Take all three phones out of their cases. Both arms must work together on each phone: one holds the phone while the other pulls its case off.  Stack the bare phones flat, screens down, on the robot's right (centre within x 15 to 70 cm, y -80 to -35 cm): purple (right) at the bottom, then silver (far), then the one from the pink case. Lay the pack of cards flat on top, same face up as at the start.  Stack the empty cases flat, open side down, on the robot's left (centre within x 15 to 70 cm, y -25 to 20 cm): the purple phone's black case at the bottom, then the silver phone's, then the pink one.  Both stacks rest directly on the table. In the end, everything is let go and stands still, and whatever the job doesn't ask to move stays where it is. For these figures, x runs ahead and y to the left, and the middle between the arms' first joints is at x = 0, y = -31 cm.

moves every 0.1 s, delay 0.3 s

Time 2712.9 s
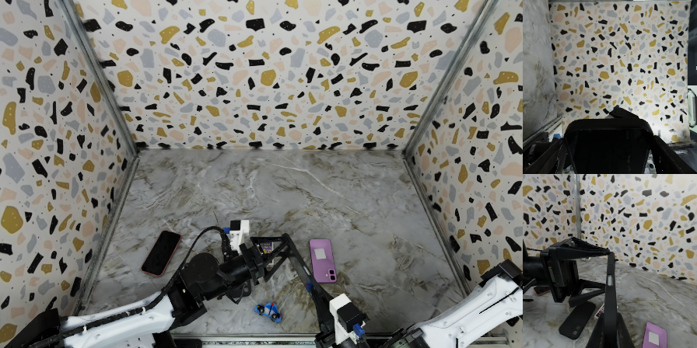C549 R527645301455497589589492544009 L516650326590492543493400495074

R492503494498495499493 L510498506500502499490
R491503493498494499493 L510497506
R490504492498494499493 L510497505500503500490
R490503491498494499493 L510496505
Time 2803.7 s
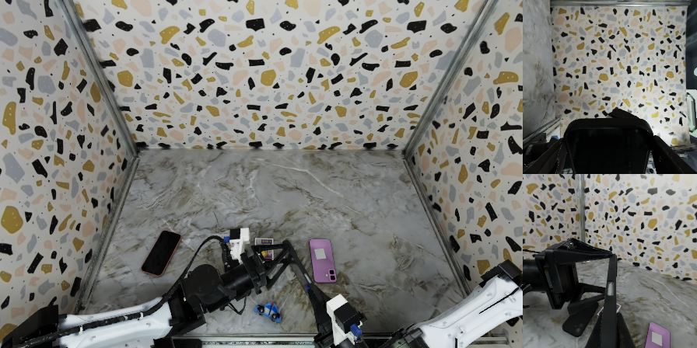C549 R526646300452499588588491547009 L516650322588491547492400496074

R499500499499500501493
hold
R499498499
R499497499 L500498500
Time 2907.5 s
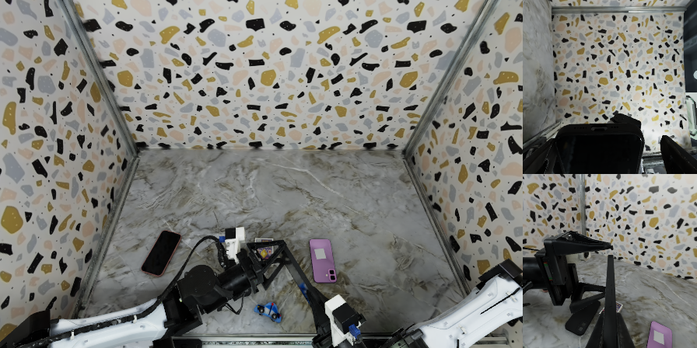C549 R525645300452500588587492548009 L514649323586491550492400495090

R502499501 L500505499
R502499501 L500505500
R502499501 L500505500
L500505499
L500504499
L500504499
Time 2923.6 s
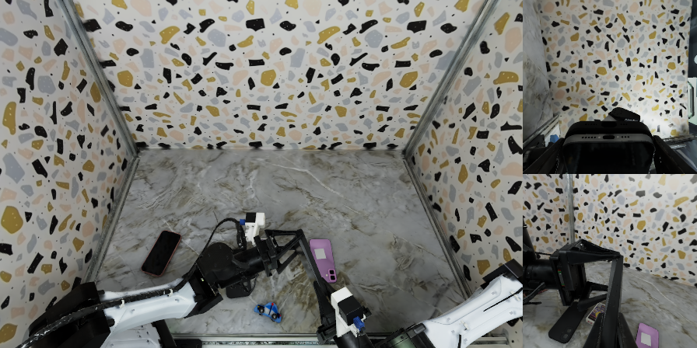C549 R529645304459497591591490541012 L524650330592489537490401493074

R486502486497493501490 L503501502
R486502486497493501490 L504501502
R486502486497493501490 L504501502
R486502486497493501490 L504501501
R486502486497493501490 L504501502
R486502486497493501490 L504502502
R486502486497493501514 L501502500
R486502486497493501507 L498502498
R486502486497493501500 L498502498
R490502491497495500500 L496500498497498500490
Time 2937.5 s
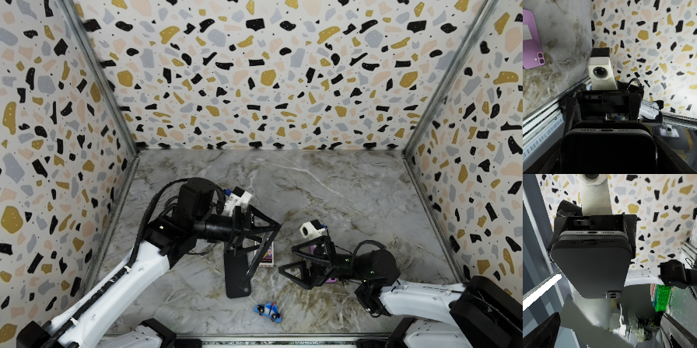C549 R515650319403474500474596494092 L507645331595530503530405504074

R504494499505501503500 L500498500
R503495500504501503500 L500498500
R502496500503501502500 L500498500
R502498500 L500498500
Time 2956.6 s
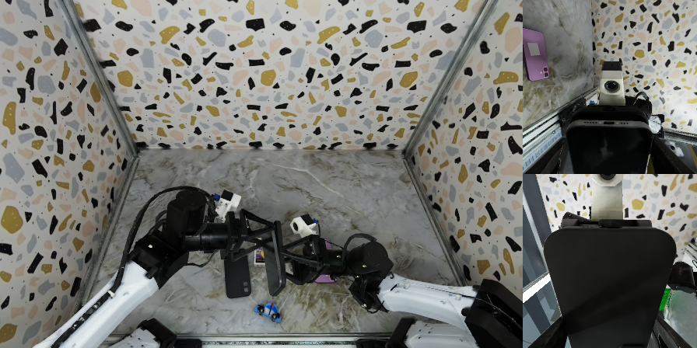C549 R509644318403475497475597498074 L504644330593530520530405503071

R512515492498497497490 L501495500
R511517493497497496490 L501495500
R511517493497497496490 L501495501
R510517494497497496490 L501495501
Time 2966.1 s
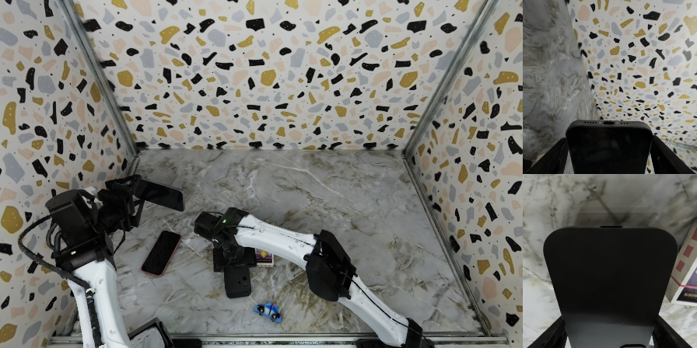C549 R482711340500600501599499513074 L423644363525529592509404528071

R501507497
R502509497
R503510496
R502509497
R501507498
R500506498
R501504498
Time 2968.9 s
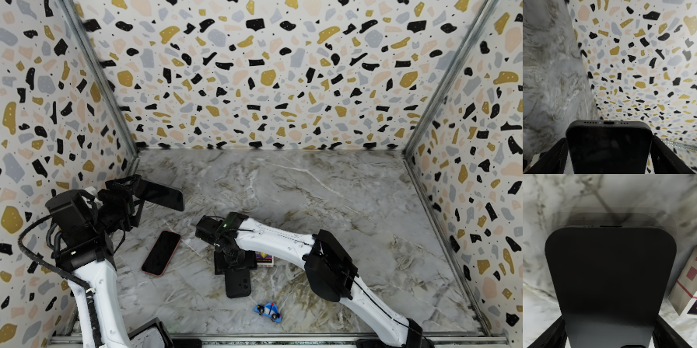C549 R482715340500600502599500513074 L423644363525529593509404527071

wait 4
R501500496
R501498494
R502500494
R502502495
R501502496
R501502497
R501502497
R501502497
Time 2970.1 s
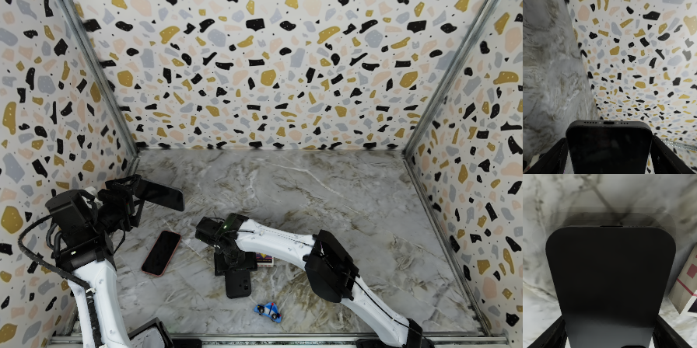C549 R483715339500600502599499513074 L423644363525529593509404527071

R501502497
R501502497
R501502497
R501502497
R501502497
R501502497
R501502497
R501502497
R501502497
R501502497499500500514
R501502497499500500512
R501502497499499500509
R496495504
R495493509502500503500
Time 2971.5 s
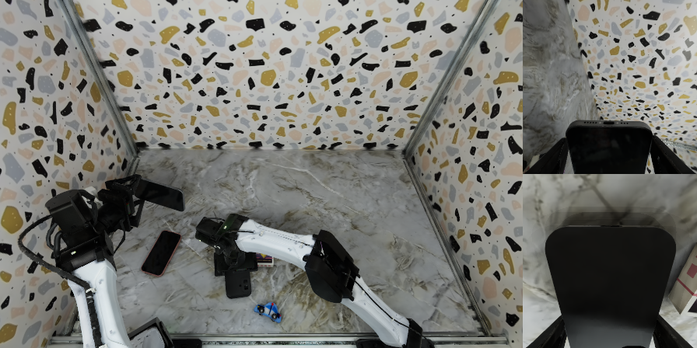C549 R483716338501600501599499514079 L423644363525529593509404527071

R496493509502500503500
R496493509502500503500
R496494508502501502500
R496494507
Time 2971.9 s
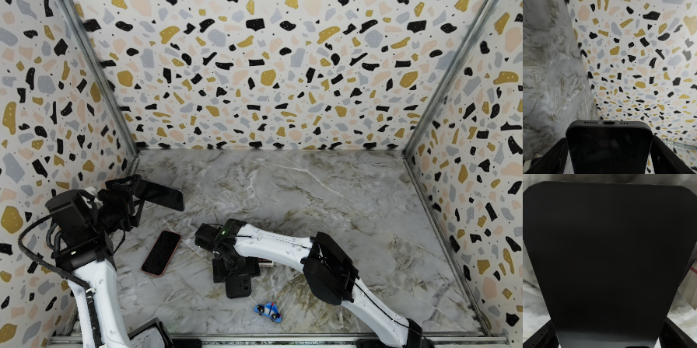C549 R483718335503600499599497515084 L423644363525529593509404527071

R498497505
R501501502
R503502500
R503502500
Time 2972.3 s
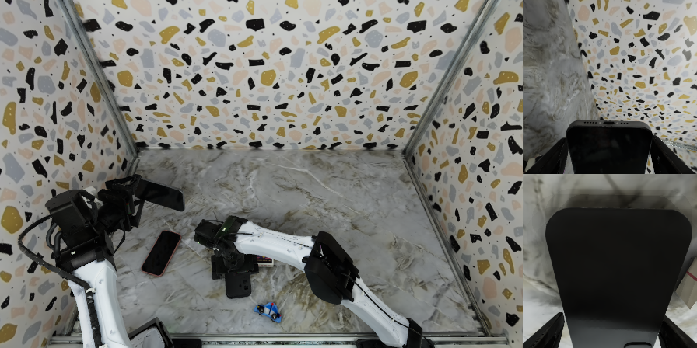C549 R482716337500600500599500514084 L423644363525529593509404527071

R502502500
R502502500
R502502500
R502502500
R502502500
R501502500
R501502500
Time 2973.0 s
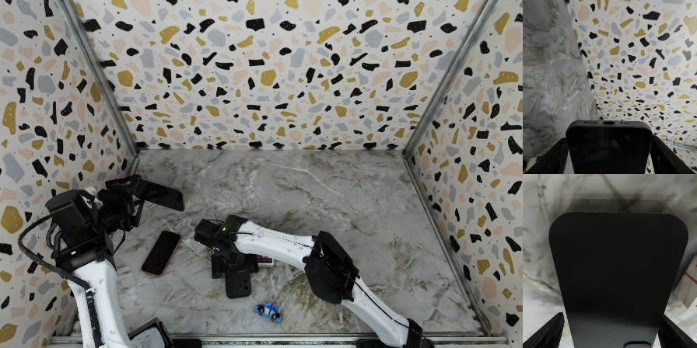C549 R482715337500600501599500514084 L423644363525529593509404527071

R501492500
R500482501
R499472502
R500468502
R503468500500500499500
R506471499
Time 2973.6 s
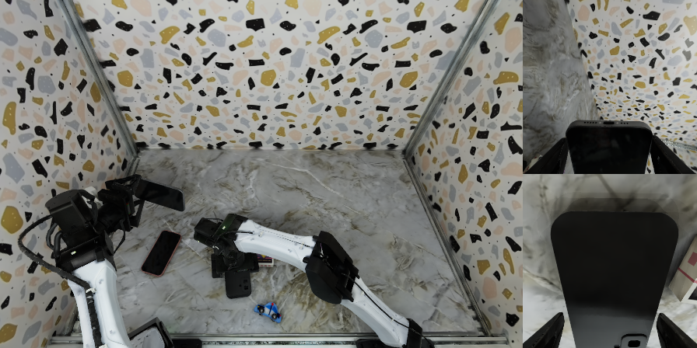C549 R482713337500600501599500514084 L423644363525529593509404527071

R506482498
R506493498499500497500
R506501497499500497500
R503502499
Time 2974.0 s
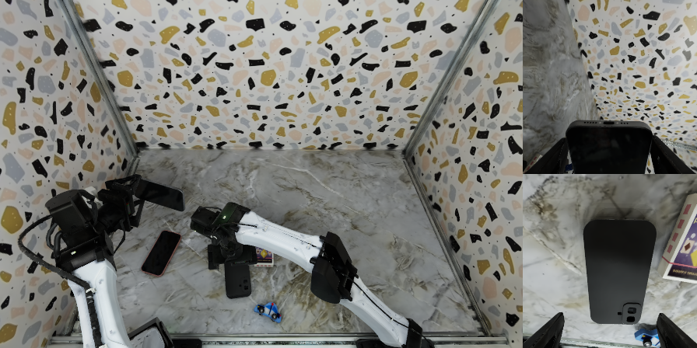C549 R480701339498600503599502514084 L423644363525529593509404527071

R501502500
R501502500
hold
hold
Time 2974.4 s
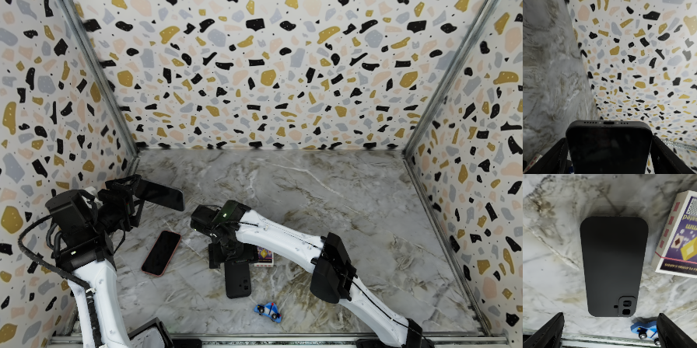C549 R482700338500600502599500514084 L423644363525529593509404527071

hold
R505493496499499508509
R509486493497499516509
R510471491497499525505
R495447496500499537500
R486440498501499542500
R486446495500497542500
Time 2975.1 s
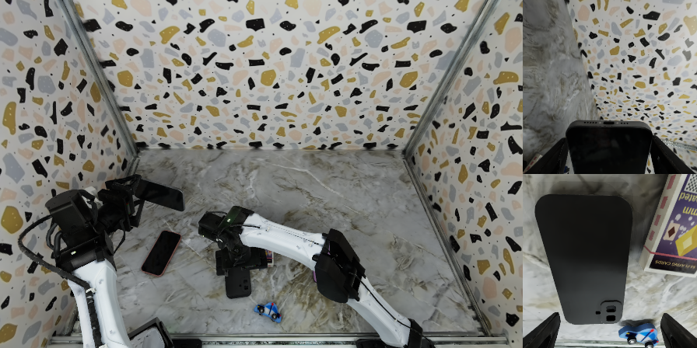C549 R490706335504600496599497514092 L423644363525529593509404527071

R488454492498497539500
R491457490498496538500
R490453491498496539500
R491449490499495540500
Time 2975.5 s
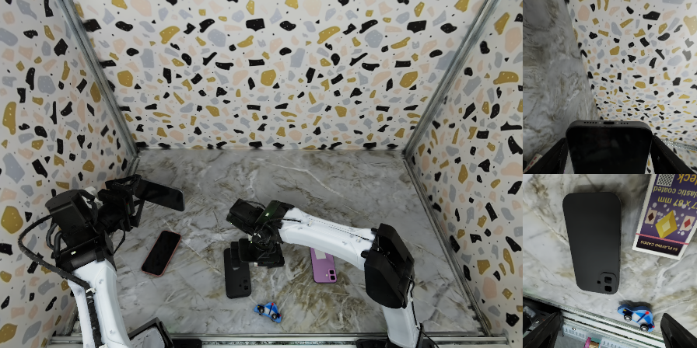C549 R494694334475597495596526511092 L423644363525529593509404527071

R490449491500495538500 L515500502500505500490
R490450491500495536500 L531500504500510500490
R489454492501495532500 L538500504500513500490
R491455491500495531500 L540500502500514500490
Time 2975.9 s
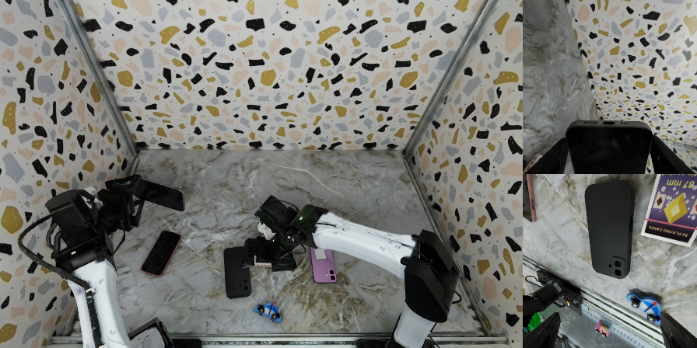C549 R498688331450586492586551508092 L423644363525529592509404527071

R494455490500495532500 L539500501500513500490
R495455491500495530500 L538500500500513500490
R496452490501495531500 L540500497500514500490
R496450490501495532500 L540500496500514500490
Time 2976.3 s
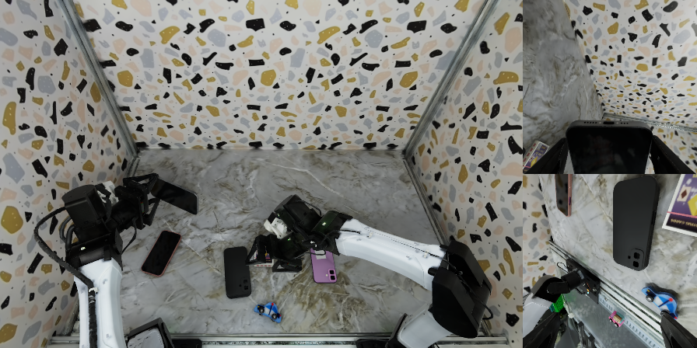C549 R500682329432573489573568507092 L435644364538529588513404526071

R497453489501495530500 L538500495500513500490
R499451489502495530500 L539500492500514500490
R499450489502494531500 L540500491500514500490
R501451489503494530500 L538500490500513500490
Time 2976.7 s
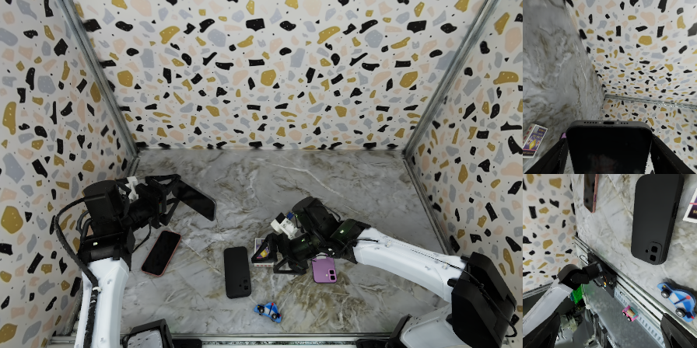C549 R503677327419558488558582503092 L449644363552529580517404523071

R502450488503494530500 L538500488500514500490
R503449487504494531500 L537500486501514500490
R504450487504494529500 L535500486501513500490
R506448487505494530500 L536500483501514500490
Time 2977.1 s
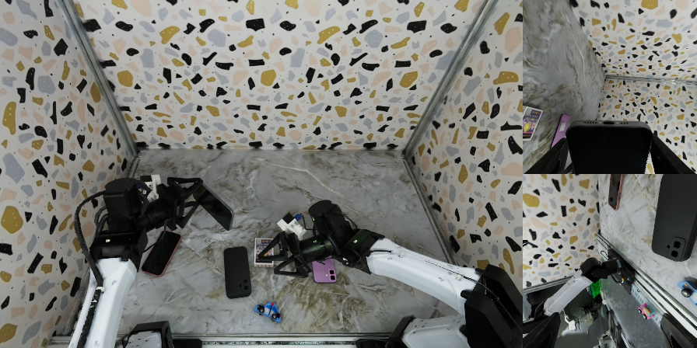C549 R505671326410541487541591500092 L463644360565529570521404520071

R507446486505494531500 L537498481501514500490
R509448485506494529500 L534498482501513500490
R510446484507494529500 L533498480501514500490
R512444484508494530500 L533498479501514500490
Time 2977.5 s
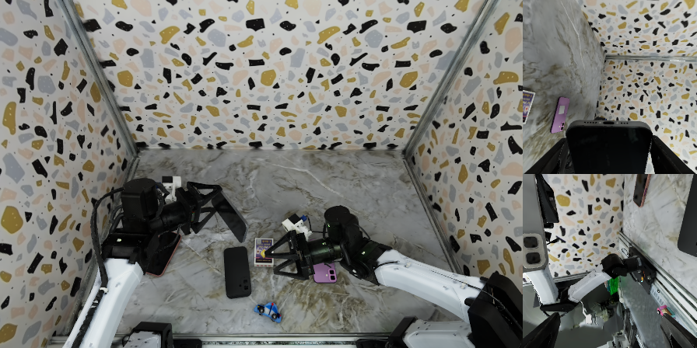C549 R506666325403522487522597495092 L475644355575530559524404517071

R513448483508495529500 L531498479501513500490
R514452482507495528500 L532498476501514500490
R515454482507495527500 L529498476501513500490
R517454482508496527500 L527498476501513500490
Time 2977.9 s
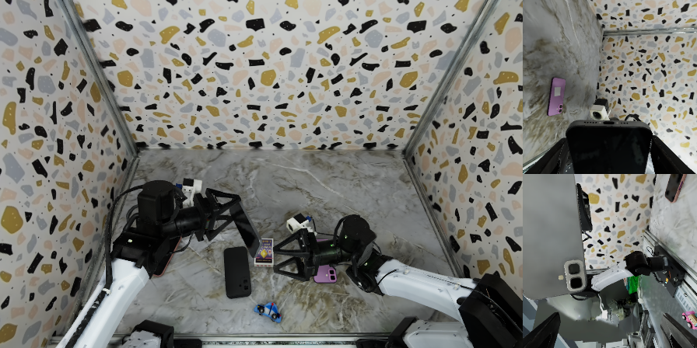C549 R509659323401501487502600492092 L487644348584530546527405512071

R515460483509498520500 L518498484501508500490
R512466485510499515500 L509498493501504500490
R509474489509499511500 L503498499
R507480491507500508500 L501498501
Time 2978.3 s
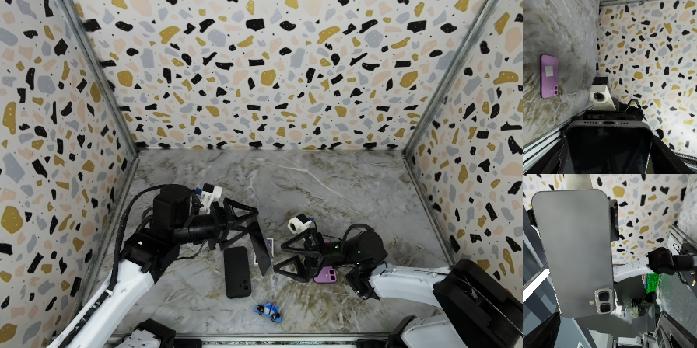C549 R511652321403483485484598490092 L496645339590530532529405508071

R506483492507500507500 L501498501
R506485492506500507500 L501498501
R506486493506500506500 L501498501
R505488494505500505500 L501498501
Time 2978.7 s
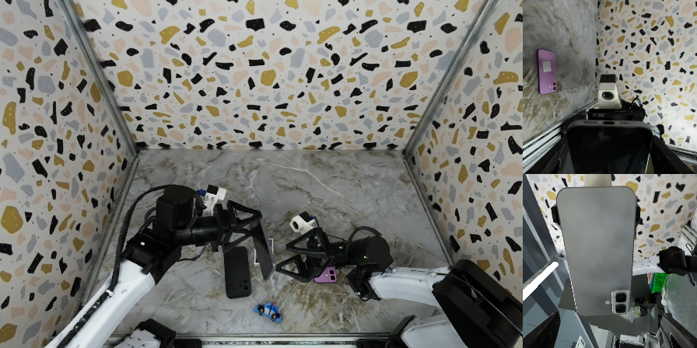C549 R512649320404478484479597492092 L498645338590530530529405507071

R503491495504500504500 L501498501
R502495497503500502500 L501498502
R501498498 L500498502
R500498499 L500498502
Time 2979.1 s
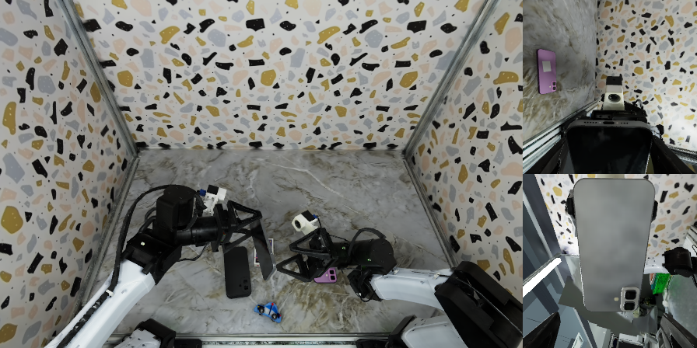C549 R513646319405475483475597496092 L498645338590530530529405507071

L500498501
L500498501
L500498501
L500498501
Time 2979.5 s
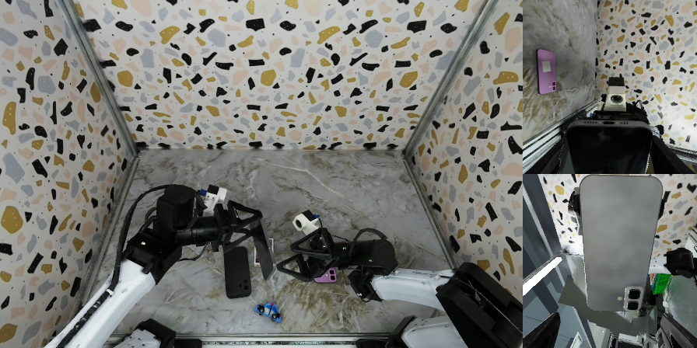C549 R513645318405474483474597497092 L498645338590530530529405507071

L500498501
L500498501
L500498501
L500498500
R498499501500503501500 L506499496500504499490
R496500502500506501500 L512500492500508499490
R495501504498508500500 L515500490500511498490
R495506505496507498500 L512499490500509498490
R494513509493507495500 L510498490500509498490
R492518511491506493500 L509497490501509498490
R492519511490506493500 L509499490500509498490
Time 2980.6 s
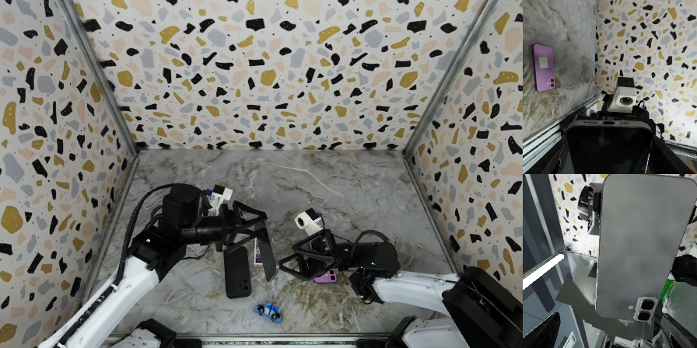C549 R514641317406470485469595504092 L501645337592530526529405507071

R492519510490506493500 L509500490500509498490
R492519510490506493500 L509499489501509498490
R492519509490506493500 L510499489501509498490
R493519509490505493500 L507499491501508498490
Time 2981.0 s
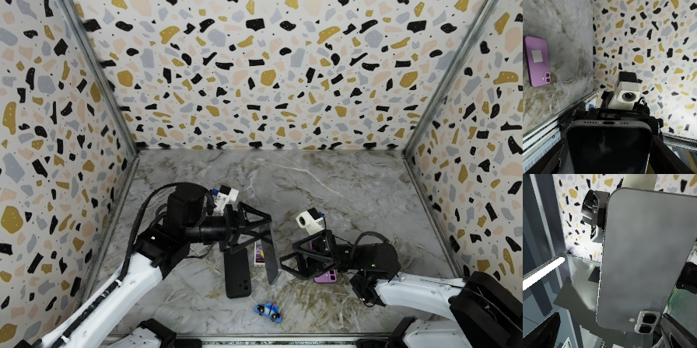C549 R513641318406469490468595506092 L503645336594529520529404506071

R494519508491503492500 L504499493500506499490
R495519508491502492500 L502499494500504499490
R495518506492501493500 L501499495501504499490
R495518506492501493500 L501500494500503499490
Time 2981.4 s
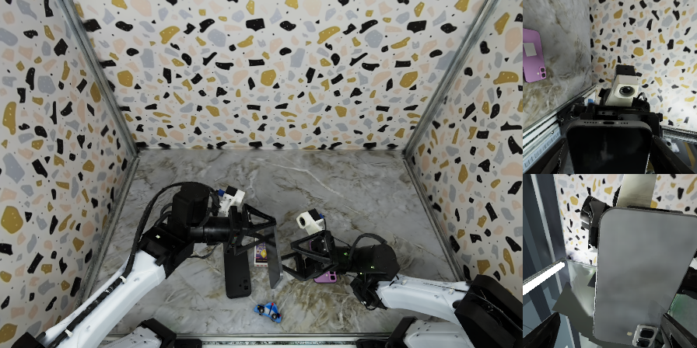C549 R512641318405468495468595506092 L506645334595528515528404504071

R495516505493500494500 L501500494500503500490
R496514504494500495500 L500500495
R497510502496500496500 L500501496
R498507501497500497500 L500501497
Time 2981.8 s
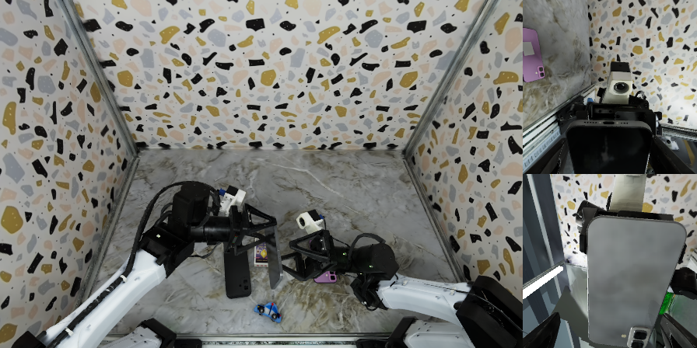C549 R512643320405470497470595503092 L506645334595527514527404503071

R499504501 L500501498
hold
hold
hold
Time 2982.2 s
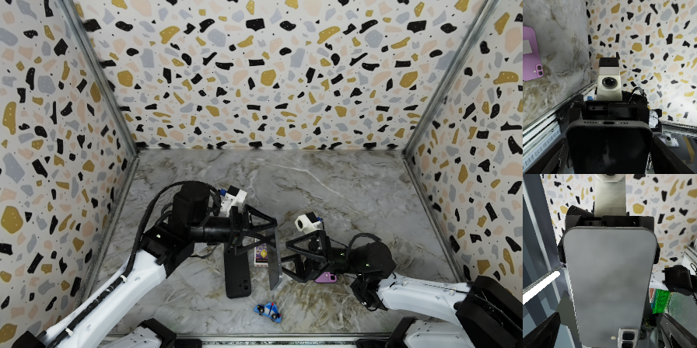C549 R511646320403474498474597499092 L506645333596527512527404502071

hold
hold
hold
hold
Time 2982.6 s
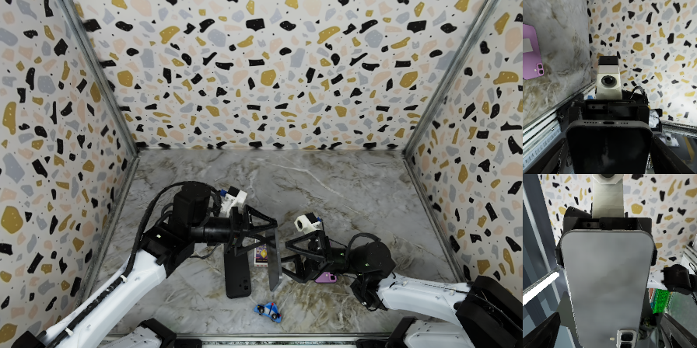C549 R511646320403475499475597498092 L506645333595528512527404503071

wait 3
R496496499
R492494499
R490493499500499502500
R489493501499499502500
R488492504499499503500
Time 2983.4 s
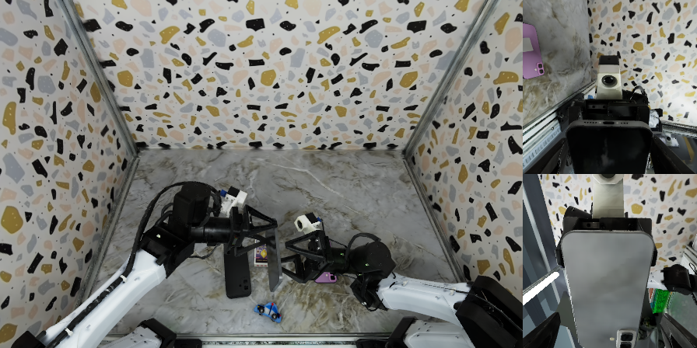C549 R511646320403475498475597499092 L506645333595528512528404503071

R491489505500499503500
R494488504500500504500
R497487503501500504500
R497488502501500503500
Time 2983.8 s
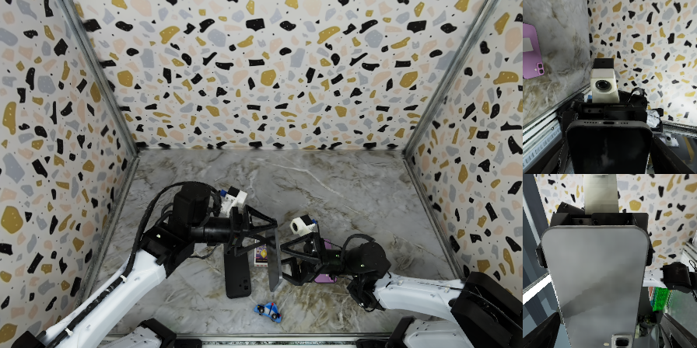C549 R508647319403476497476597497092 L506645333595528512528404503071

R497490502
R497490503
R498492502
R498496502
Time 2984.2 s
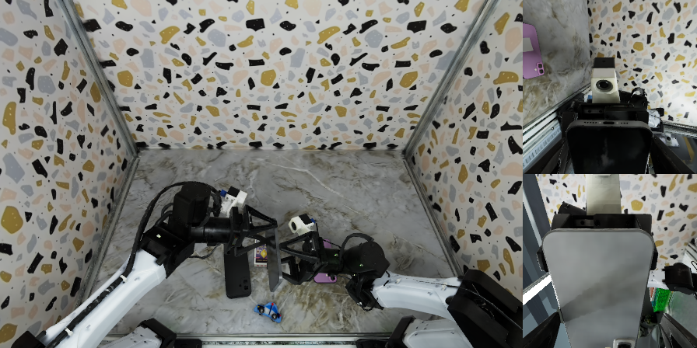C549 R508646320403474496474597497092 L506645333595528512528404503071

hold
hold
hold
hold
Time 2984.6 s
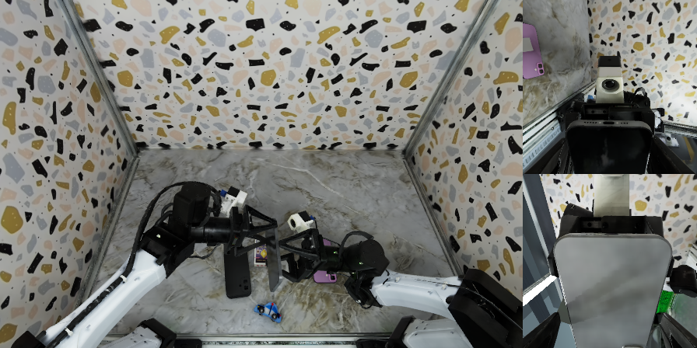C549 R507644320404473496473596498092 L506645333595528512528404503071

hold
R500499499500500500486
R500500499500500500486
R500500500500500500492
hold
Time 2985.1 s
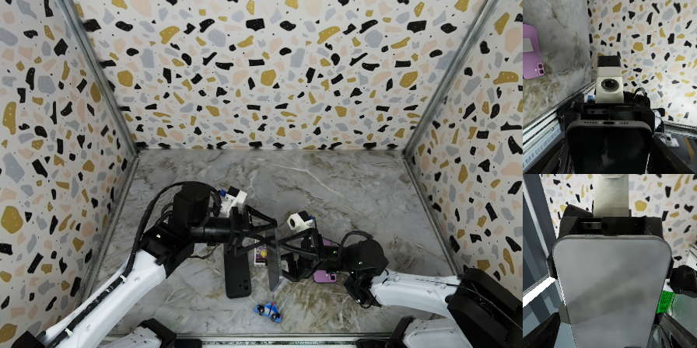C549 R507644320404473496473596497089 L506645333595528512528404503071

hold
hold
R500500500500500500474
R500500500500500500474
R500499500500500500483
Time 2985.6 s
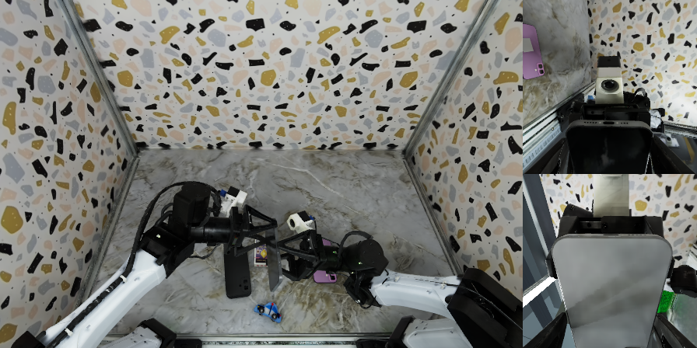C549 R507644320404473496473596497079 L506645333595528512528404503071

R500499500500500500483
R500499500500500500483
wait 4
L499501500500500500517
L499501500500500500517
L500501500500500500514
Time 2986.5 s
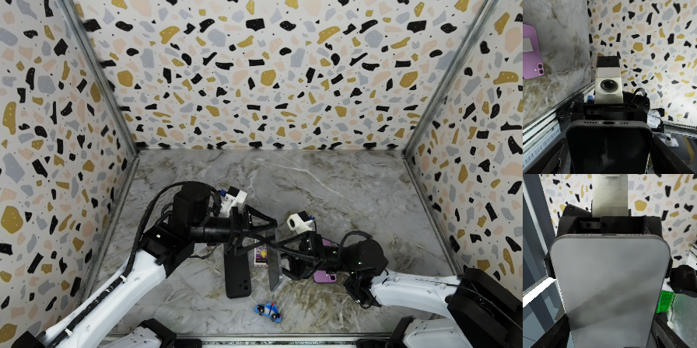C549 R507644320404473496473596497071 L506645333595528512528404503071

R501498499 L500502501
R501497499 L500503501
R501497499 L500503501
R501497499 L501503500
